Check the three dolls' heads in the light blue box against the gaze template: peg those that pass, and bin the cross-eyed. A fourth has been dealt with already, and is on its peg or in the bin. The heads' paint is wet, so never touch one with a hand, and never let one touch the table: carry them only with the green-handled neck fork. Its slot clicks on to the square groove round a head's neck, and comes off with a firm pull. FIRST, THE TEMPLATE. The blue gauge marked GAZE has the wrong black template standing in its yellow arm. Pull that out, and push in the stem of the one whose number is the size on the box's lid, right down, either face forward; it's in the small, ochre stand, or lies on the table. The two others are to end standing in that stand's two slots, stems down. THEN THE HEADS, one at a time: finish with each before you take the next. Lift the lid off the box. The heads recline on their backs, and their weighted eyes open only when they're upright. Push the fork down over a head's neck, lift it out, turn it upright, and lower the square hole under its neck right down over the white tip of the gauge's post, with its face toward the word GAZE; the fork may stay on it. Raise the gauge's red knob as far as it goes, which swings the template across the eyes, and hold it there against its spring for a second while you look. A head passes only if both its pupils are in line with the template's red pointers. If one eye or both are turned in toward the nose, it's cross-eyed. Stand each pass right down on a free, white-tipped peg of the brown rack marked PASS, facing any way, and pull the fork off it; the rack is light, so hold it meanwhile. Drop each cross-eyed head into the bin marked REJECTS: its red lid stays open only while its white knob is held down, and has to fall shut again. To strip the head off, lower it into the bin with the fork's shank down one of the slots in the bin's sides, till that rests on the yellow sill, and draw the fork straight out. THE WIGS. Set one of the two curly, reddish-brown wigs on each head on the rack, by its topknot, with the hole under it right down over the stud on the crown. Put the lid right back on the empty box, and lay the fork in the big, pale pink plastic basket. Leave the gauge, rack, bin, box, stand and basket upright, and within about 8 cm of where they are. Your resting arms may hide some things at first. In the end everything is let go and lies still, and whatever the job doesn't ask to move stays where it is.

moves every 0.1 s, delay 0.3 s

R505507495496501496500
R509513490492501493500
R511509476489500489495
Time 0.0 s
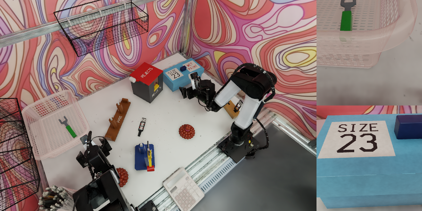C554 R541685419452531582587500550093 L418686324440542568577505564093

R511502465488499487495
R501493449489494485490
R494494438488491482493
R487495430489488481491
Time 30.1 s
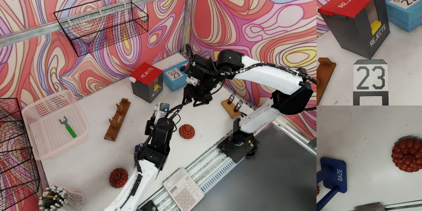C554 R532645352464593501593535512050 L501652343491534594597526500027

L532496494519493502490
L528502503516495503490
L526508510513497504490
L517511520508498504490
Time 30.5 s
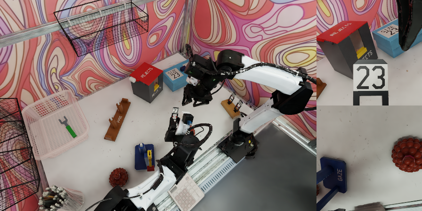C554 R532645352464593501593535512050 L519651339490512599596528507027

L512508526505498503490
L505500523503498501490
L498501519502496501490
L496501510501497501490
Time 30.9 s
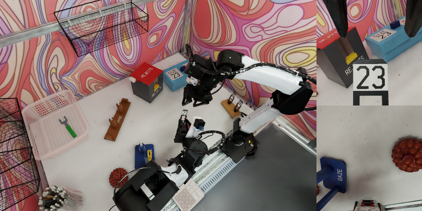C554 R532645352464593501593535512050 L529659344489503599593535509027

L498502506
L499501503
L499500502
L498501502
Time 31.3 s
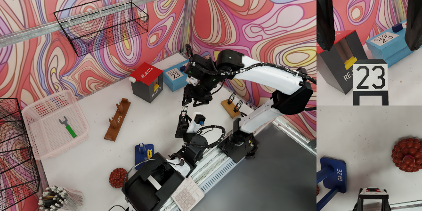C554 R532645352464593501593535512050 L528659348488502599593535511027

L498501502
L498501502
L499500502
hold
hold
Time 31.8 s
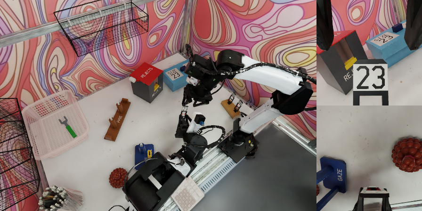C554 R532645352464593501593535512050 L528660348488502599593535511027

hold
hold
hold
R493504504503504502500
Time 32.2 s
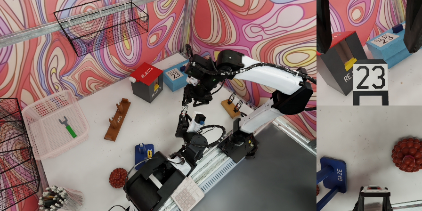C554 R532645352464593501593535512050 L529659349487502599593535511027

R487507507506507504500
R484517506507507503500
R485525504506505502500
R491524503503503500500
R496519502502502498500
R497509503
R497506503
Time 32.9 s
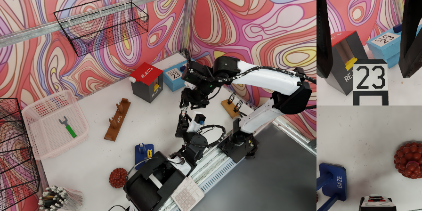C554 R529652351465594505593534511050 L528659349487502599593536512027

R498506503
R498506503
R498506503
R498504503
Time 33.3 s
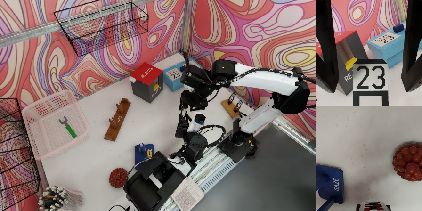C554 R529653351465594506593534511050 L528659349487502599593536512027

R498503502
R498502501
R499502500
hold
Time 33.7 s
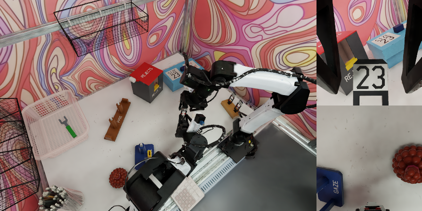C554 R529654352465593507593534510050 L528659349487502599593536512027

hold
hold
hold
hold
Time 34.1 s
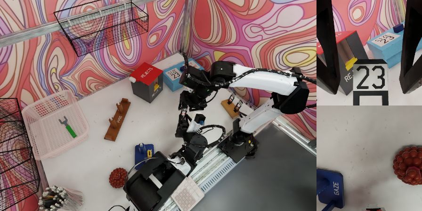C554 R528654352465594508594534510050 L528659349487502599593536512027

R501500500499500500460
R501500500499500500460
R501500500499500500469
R500500500499500500474
R500500499499500500473
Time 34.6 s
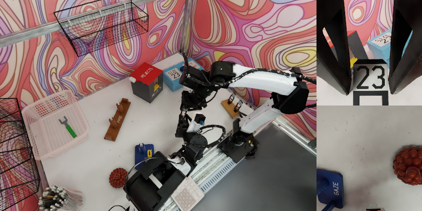C554 R528654352466594508594534510027 L528659349487501599593536512027

R500500499499500500474
L500500500499500500522
L500500500499500500522
L500501500499500500519
hold
